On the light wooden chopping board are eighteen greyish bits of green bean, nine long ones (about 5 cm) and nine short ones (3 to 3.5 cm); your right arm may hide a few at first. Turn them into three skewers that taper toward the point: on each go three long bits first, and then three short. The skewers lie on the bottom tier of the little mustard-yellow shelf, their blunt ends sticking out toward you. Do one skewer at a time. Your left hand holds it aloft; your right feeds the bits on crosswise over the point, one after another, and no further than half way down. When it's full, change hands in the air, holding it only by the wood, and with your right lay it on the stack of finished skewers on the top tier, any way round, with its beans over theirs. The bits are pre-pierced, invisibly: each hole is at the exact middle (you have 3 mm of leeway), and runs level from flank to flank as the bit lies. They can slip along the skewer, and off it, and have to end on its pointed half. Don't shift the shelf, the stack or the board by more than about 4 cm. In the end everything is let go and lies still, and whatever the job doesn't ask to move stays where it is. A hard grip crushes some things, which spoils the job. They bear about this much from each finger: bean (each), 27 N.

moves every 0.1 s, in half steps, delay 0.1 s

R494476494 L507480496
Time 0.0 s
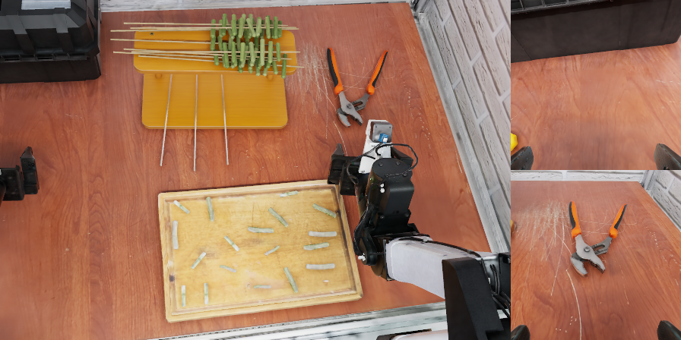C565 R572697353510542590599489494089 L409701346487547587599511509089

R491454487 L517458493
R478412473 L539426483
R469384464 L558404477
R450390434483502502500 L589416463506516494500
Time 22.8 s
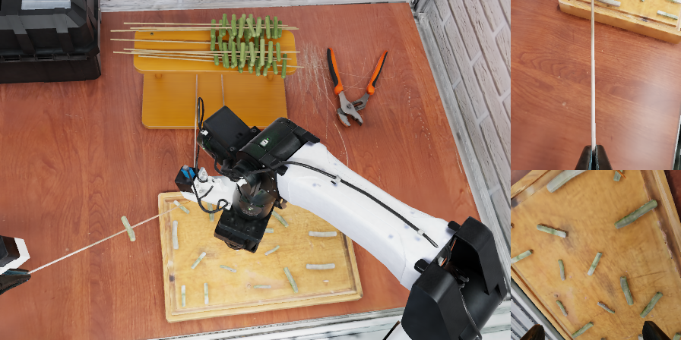C565 R518691309492600495547509588068 L432693288562571533548499412001

R612548526507610492500
R613550523506610490500
R614552522503610489500
R604548519503600489500
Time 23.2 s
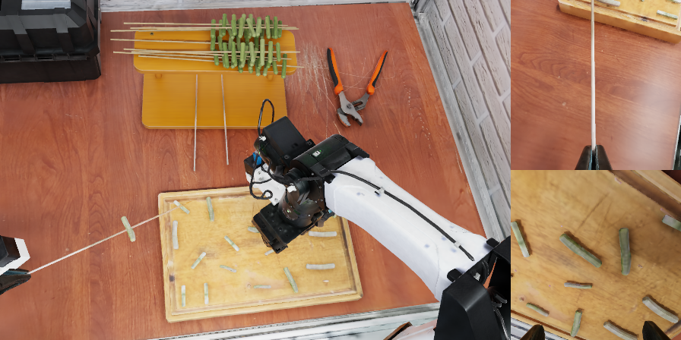C565 R539700310496600496590505544068 L432693288562571533547500412001

R595544519506590490500
R572534515507568492500
R558526514507554492500
R537516514506536494500
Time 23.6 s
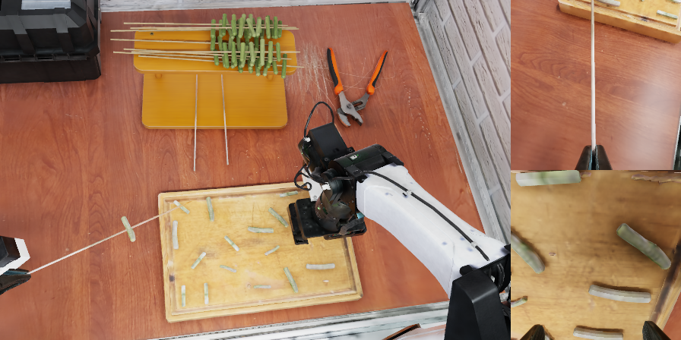C565 R549704311498600496599502513068 L432693288562571533547500412001

R526512511506526494500
R517510507506516494500
R514508504504510495500
R514508504504506495500
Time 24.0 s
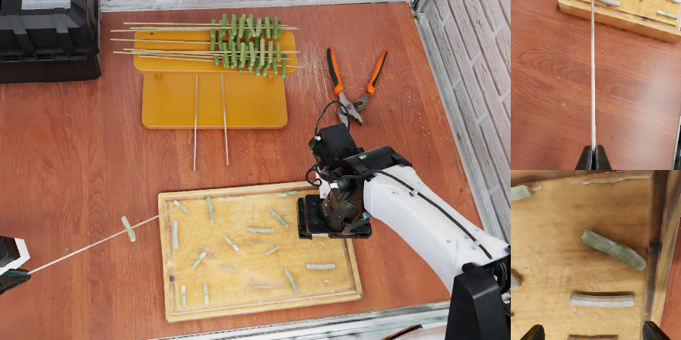C565 R551705312499600497600502504068 L432693288562571533547500412001

R514506504504504495500
R512506505504504495500
R511504503504504495500
R506502503
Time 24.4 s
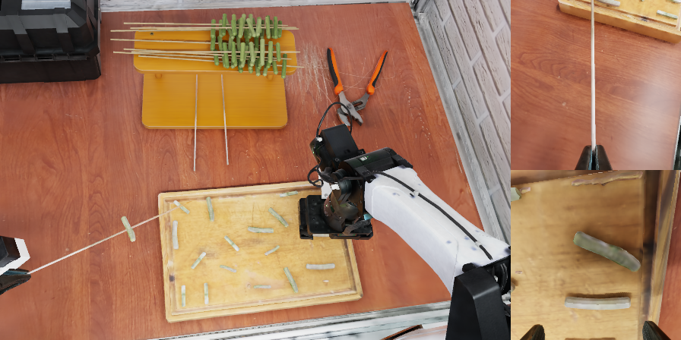C565 R552706312500600498600500502068 L432693288562571533547500412001

R504502503
hold
hold
hold
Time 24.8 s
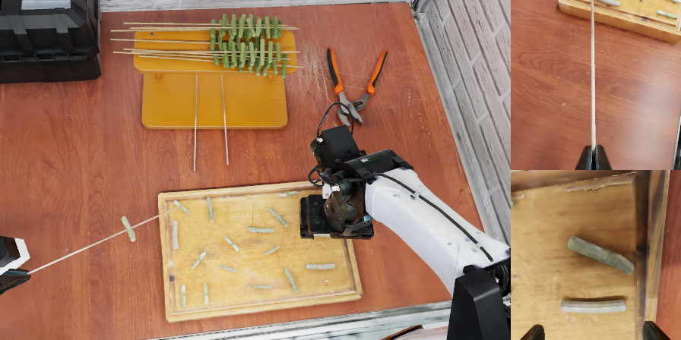C565 R553706313501600500600499501068 L432693288562571533547500412001

hold
R499512498498504501500
R499526498498508501500
R498534501498508501500
R496536502498506501500
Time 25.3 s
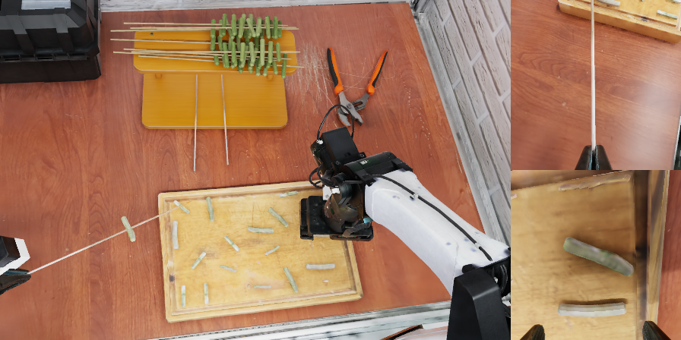C565 R553708312501600500600499499068 L432693288562571533547500412001

R496530505
R496522505
R497514504
R496512502
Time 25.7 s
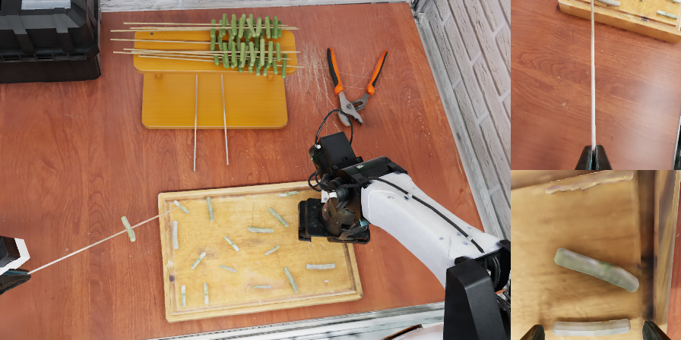C565 R553711313500600501600500497068 L432693288562571533547500412001

R499512498
R498510496
R498510496
R498508496
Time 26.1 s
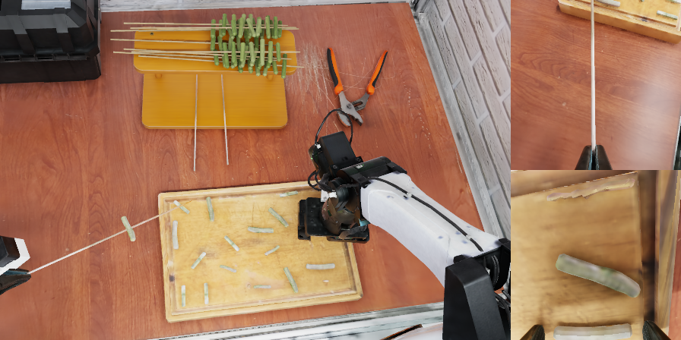C565 R553712313501600500600499497068 L432693288562571533547500412001

R498504496
hold
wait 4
R499502498500500500495
R499502498500500500495
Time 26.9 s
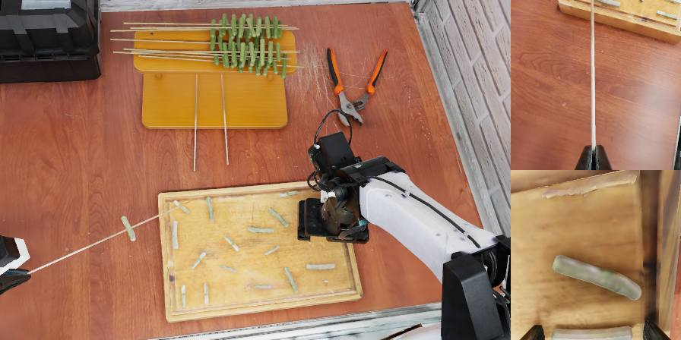C565 R553712313501600500600499497067 L432693288562571533547500412001

R499502498499500498494
R499502498499500498494
R501502497499500498494
R502502499499500498494
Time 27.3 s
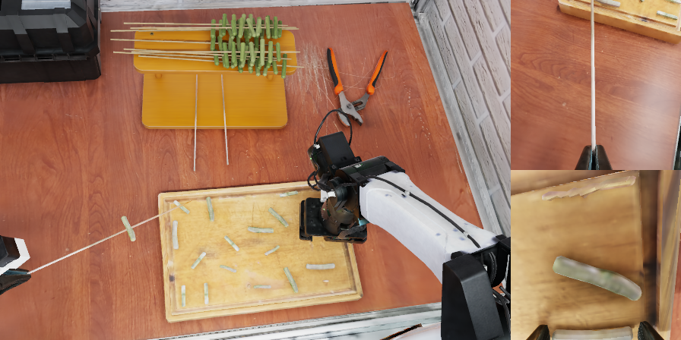C565 R553712313501600500600499496059 L432693288562571533547500412001

R502502499499500498494
R502502499499500498494
R502502499499500498494
R504502498497500499495
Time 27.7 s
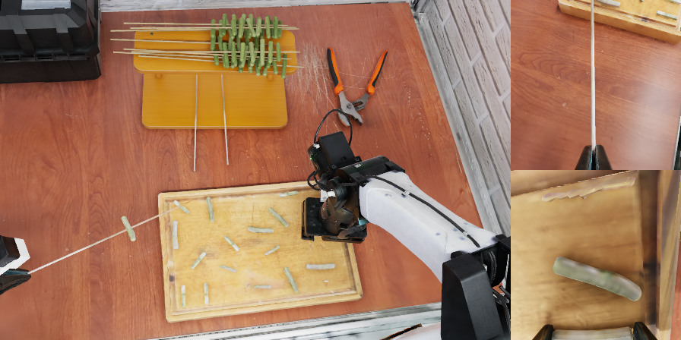C565 R553712313501600500600499496054 L433693288562571533547500412001

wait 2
R501482497500498500507
R501462497
R487440500499488498500
R473418508500478500500
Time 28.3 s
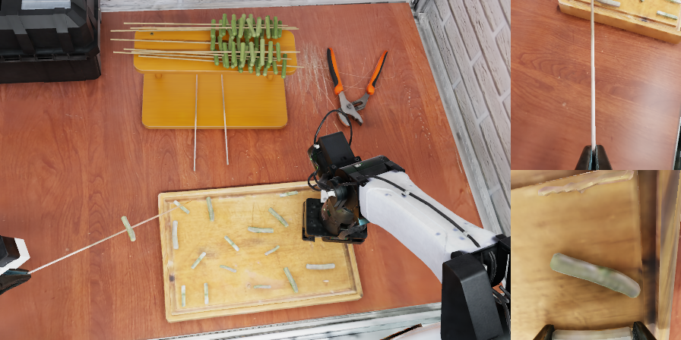C565 R553711312502600497600498496053 L433693288562571533547500412001

R447424520504448503500
R430442518503420501500
R418464513499400498500
R415472515499390498500
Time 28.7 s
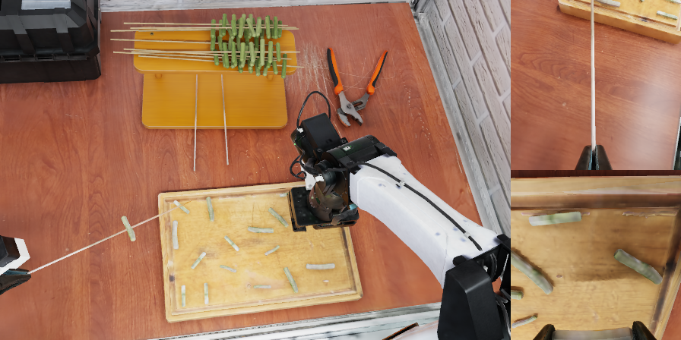C565 R542703316501600499597499526053 L433693288562571533547500412001

R411470521500386500500
R409466525501384502500
R407466526503384501500
R409468522503382501500
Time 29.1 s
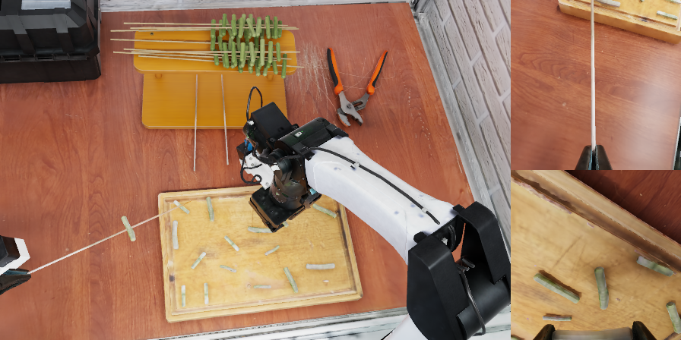C565 R527701320501600499569500573053 L433693288562571533547500412001

R413468520502382499500
R411468521500382500500
R411468521500380500500
R414470517500380500500
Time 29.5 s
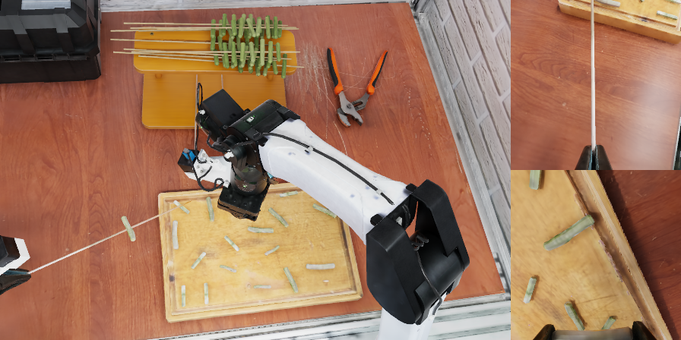C565 R512699325500600500520500598053 L433693288562571533547500412001

R430472509499390498500
R444472501499400498500
R458474486498420496500
R465476478498436496500
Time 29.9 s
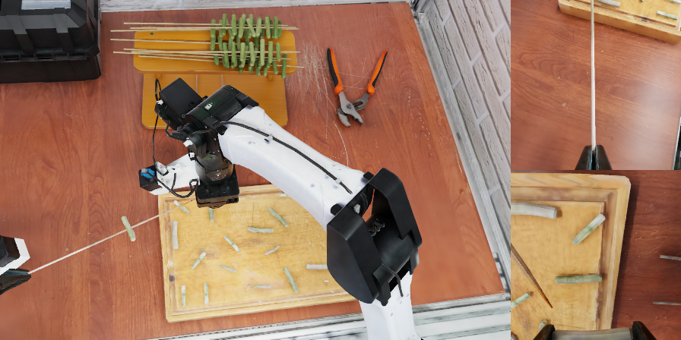C565 R500698328499600500473500596053 L433693288562571533547500412001

R477478474499454498500
R486482478499466498500
R495482487499478498500
R498482492500486500500
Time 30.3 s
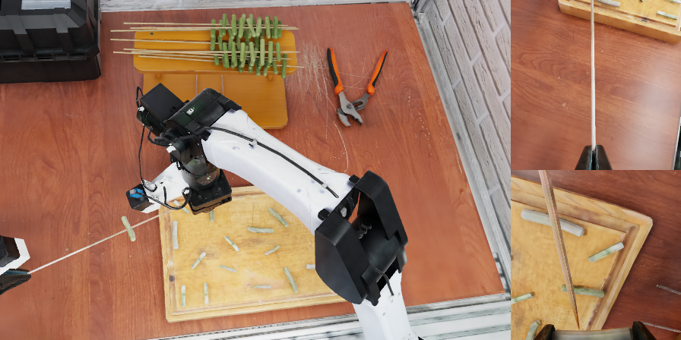C565 R497697325500600499456501590053 L433693288562571533547500412001

R499482494500490500500
R497482495502492499500
R497482495500492500500
R497482495500494500500
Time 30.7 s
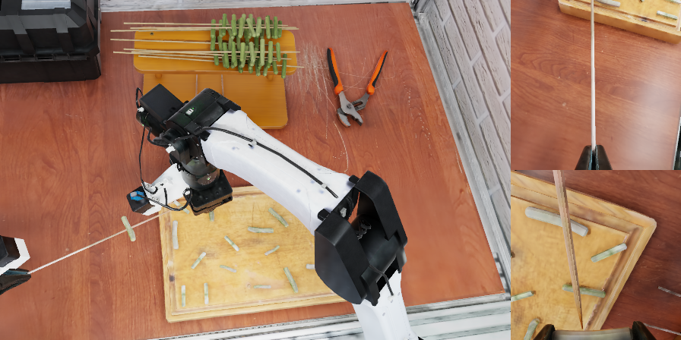C565 R497697325501600499454501589053 L433693288562571533547500412001

R498484496
R501490497
R501494497
R501496497
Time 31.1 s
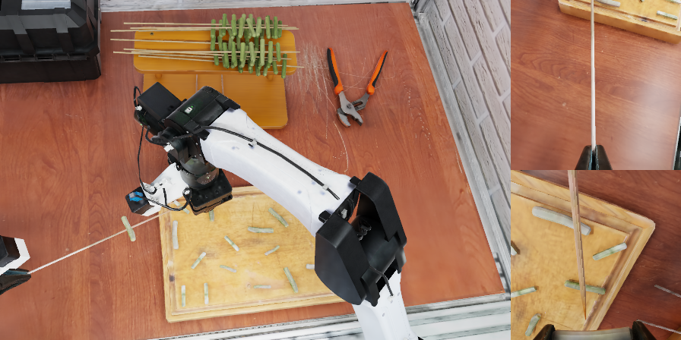C565 R497695324501600499453501588053 L433693288562571533547500412001

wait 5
R497498499
R496500500
R496500500
R496500500
hold
hold
hold
R496502502
R494502501
R494502501
R496502500
R496502502
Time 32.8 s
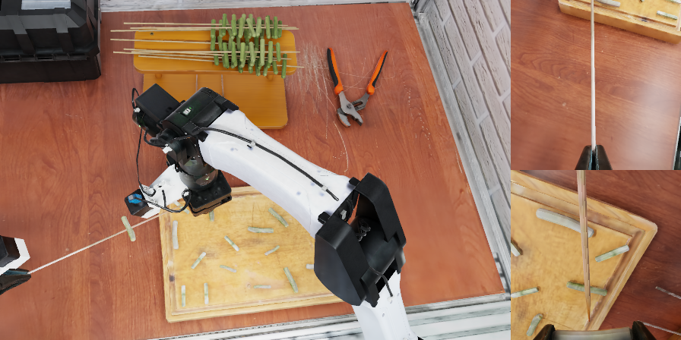C565 R497695324501600499452501588053 L433693288562571533547500412001

R497502504
R497502504
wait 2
R500504500
R502504499
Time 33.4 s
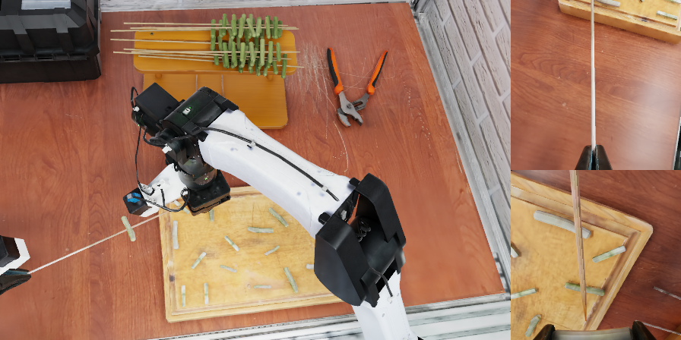C565 R496695324500600500453500588053 L433693288562571533547500412001

R502504499
R500504500
R502504499
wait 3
R497500495
R493500490
R488500486
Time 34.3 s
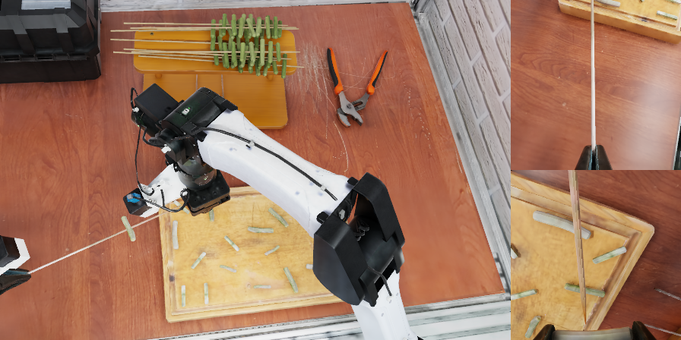C565 R496696324501600499453501588053 L433693288562571533547500412001

R485500481
R484500479
R485500481
R479500482
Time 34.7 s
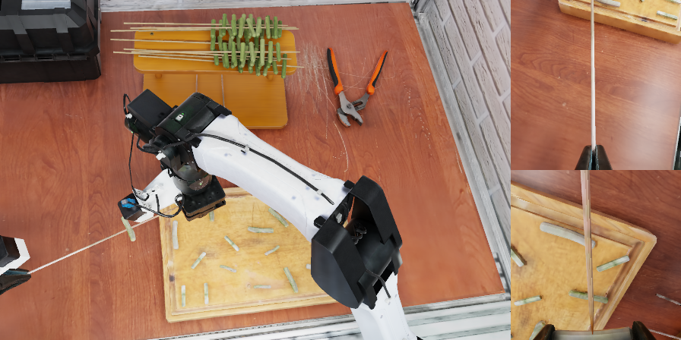C565 R494696321501600500452501588053 L433693288562571533547500412001

R472500481499500503500
R453498476
R440496469496500505500
R422492458495500507500
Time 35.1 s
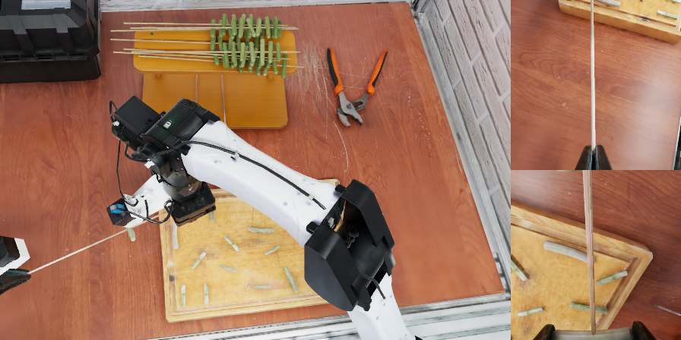C565 R486696318499600500452500588053 L432693288562571533548500412001

R411490449493500508500
R419490451493500508500
R432490455493502508500
R459494466494502506500
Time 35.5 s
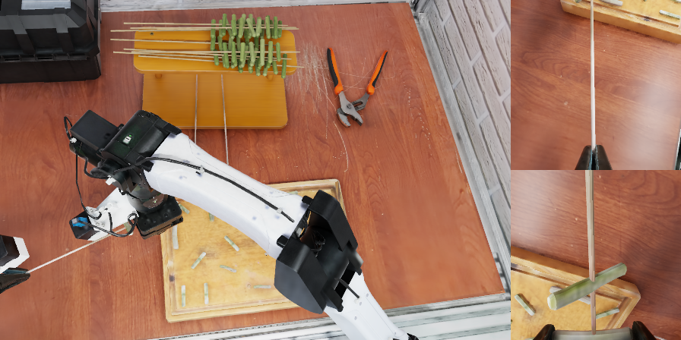C565 R475695312496600498451500587053 L432693289562571534548500412001

R474494478496504505500
R489496488
R493498492
R493498492
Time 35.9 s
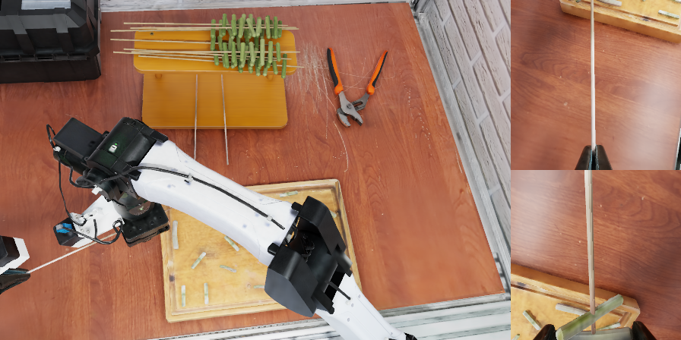C565 R472694311495600497452500588053 L432693289562571534548500412001

R494498494
R494498494
R494498494
R493498495
R494498497
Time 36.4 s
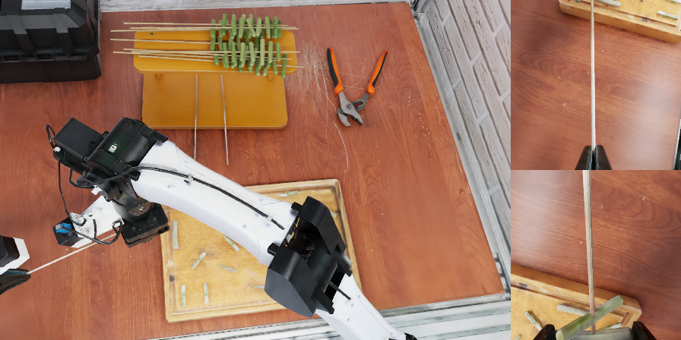C565 R472694310495600497453500588053 L432693288562571533548500412001

R496500497
hold
hold
hold
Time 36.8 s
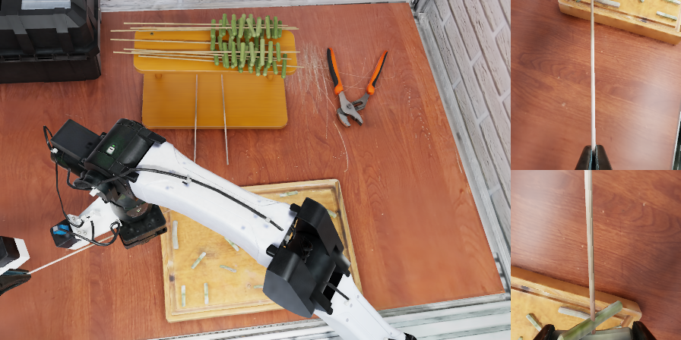C565 R472694310494600496452501588053 L433693288562571533548499412001

hold
R501500502502500499514
R503500501499500498513
R503500501499500498509
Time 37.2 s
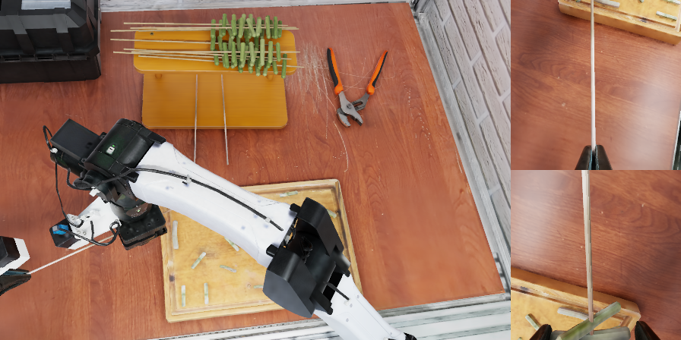C565 R471694310493600496452500588065 L433693288562571533547499412001

R504500500
R504500500
R504500500
R509490504
R512478509
R518458516
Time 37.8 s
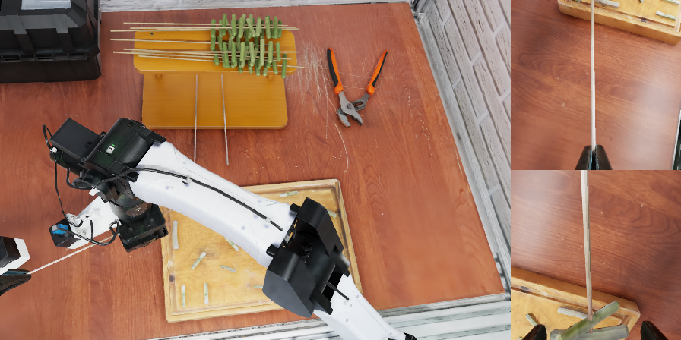C565 R471692310493600497452500588066 L433693288562571533547499412001

R523444517
R549458514498522496500
R575482507495544491500
R601496502494572489500
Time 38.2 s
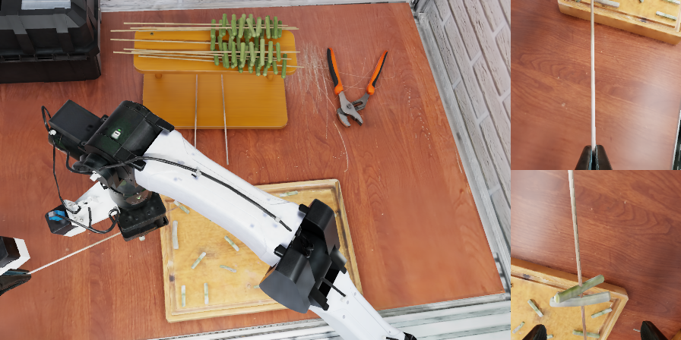C565 R476689311497600495458503591066 L433693288562571533547499412001

R593476511503590501500
R587464521511602508500
R585466527514606508500
R579486528515608506500
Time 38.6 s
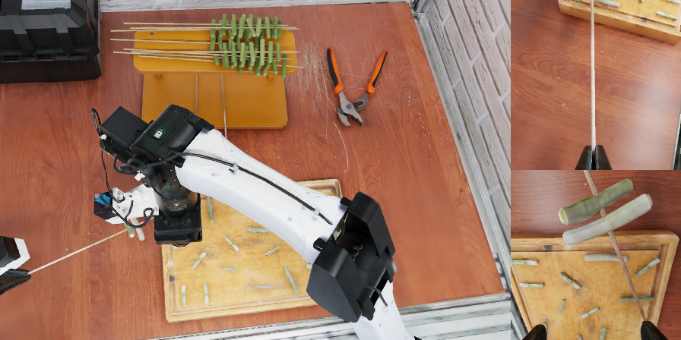C565 R495688310499600493509507599066 L433693288562571533547500412001

R575504525513610502500
R570520524512610500500
R564528525512612500500
R561534524513612502500
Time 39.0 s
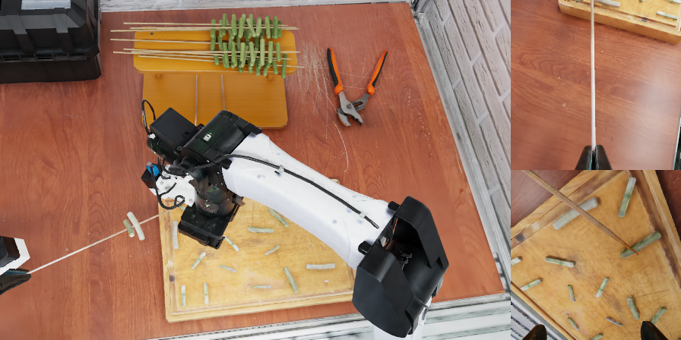C565 R506692310501600494552505585066 L433693288562571533547500412001

R559536525514612501500
R559536525514612501500
R558534528514612501500
R554530528514602501500
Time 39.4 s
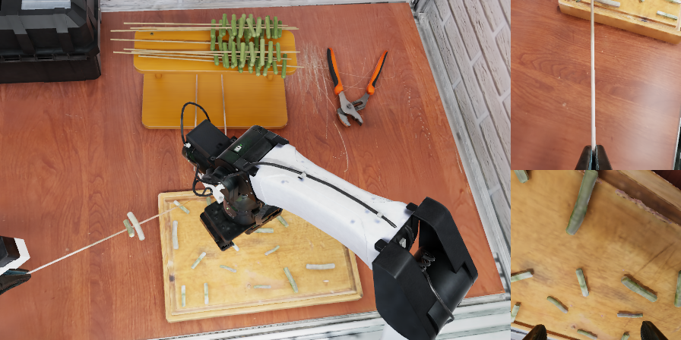C565 R516701310502600493588501547066 L433693288562571533547500412001

R548526526516592500500
R534518525516574500500
R527510524516558500500
R520502523515542503500
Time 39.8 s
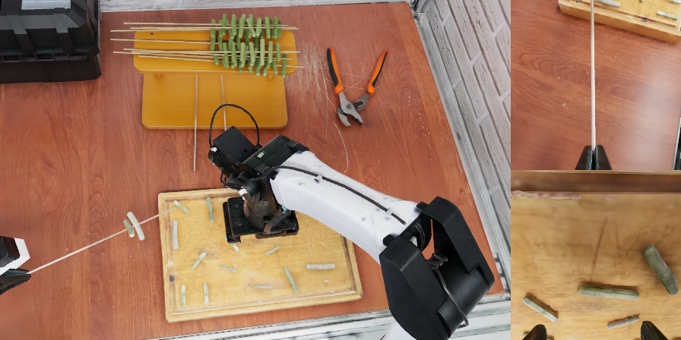C565 R522707311502600493600498509066 L433693288562571533547500412001

R516496521514530501500
R512492518513518502500
R510488518513510502500
R510488515512506500500
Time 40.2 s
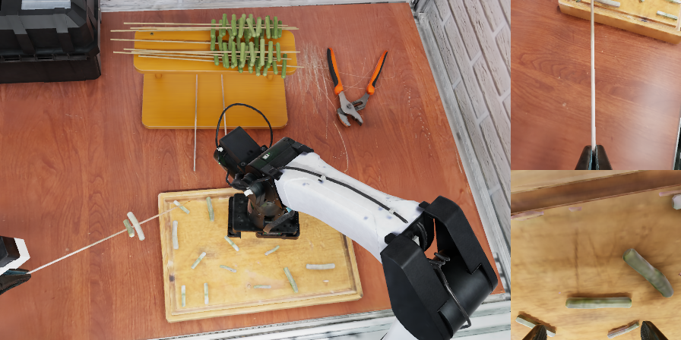C565 R523708312501600494600499499066 L433693288562571533547500412001

R511488512512504500500
R511488512512504500500
R508490511509504500500
R506494511506502499500
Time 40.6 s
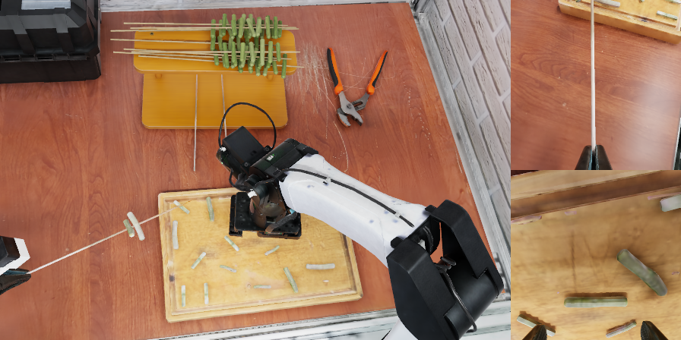C565 R523706313500600498600500497066 L433693288562571533547500412001

R503500505
hold
hold
hold
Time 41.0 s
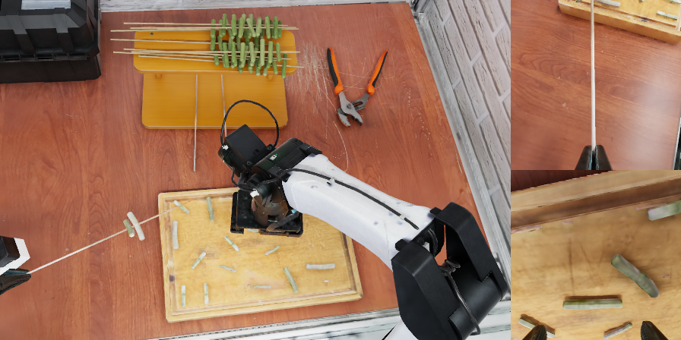C565 R524706314501600499600499496066 L433693288562571533547500412001

hold
R498514501
R498528501
R498536501500498500500
R498540501
R496536502
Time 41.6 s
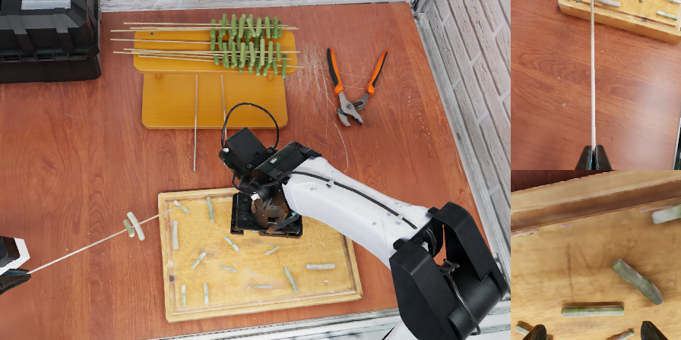C565 R524709314500600500600500496066 L433693288562571533547500412001

R496530502
R498522501
R500518500
R501516497
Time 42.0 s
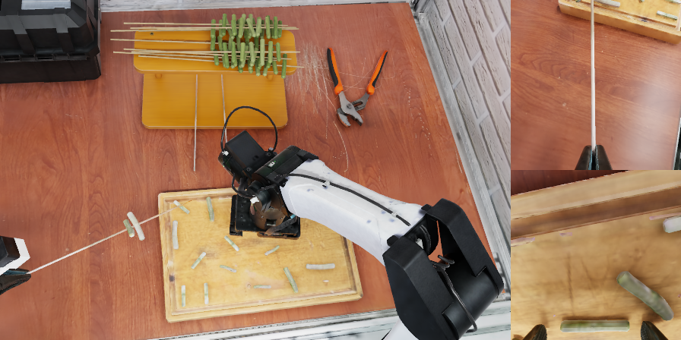C565 R523710314500600501600500496066 L433693288562571533547500412001

R501516497495498496500
R503516496494498497500
R503516496494498497500
R501510497
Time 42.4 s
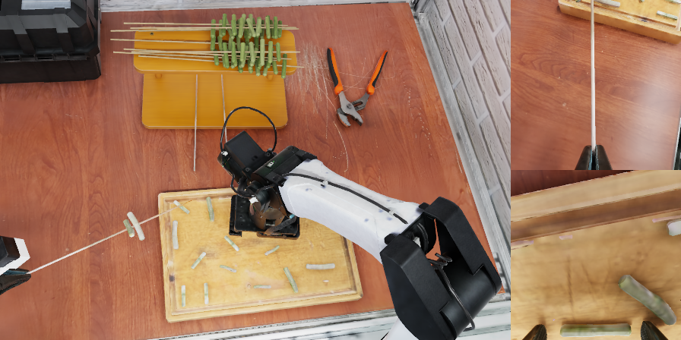C565 R523712314501600500600499496066 L433693288562571533547500412001

R499504498
hold
R499504498497498499495
R499504498497498499495
R499504498497498499494
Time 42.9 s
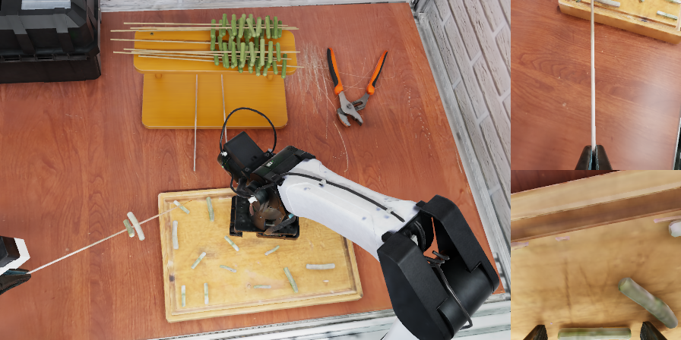C565 R523712314501600500600499496062 L433693288562571533547500412001

R501504497497498499494
R501504497499498498494
R501504497499500498494
R501504497499500498494
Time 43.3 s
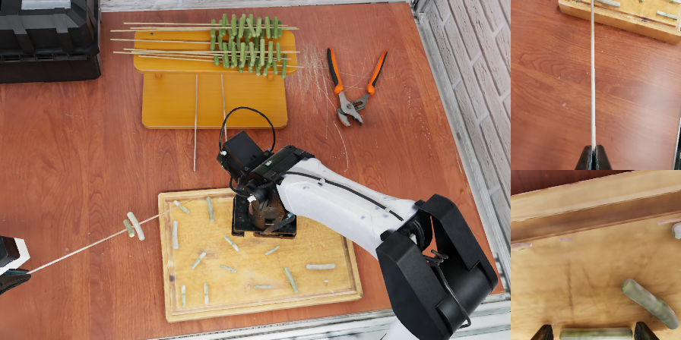C565 R523712314501600500600499497054 L433693288562571533547500412001

R503504496500500500494
R503504496500500500494
R503504496499500498494
R503504496499500498495
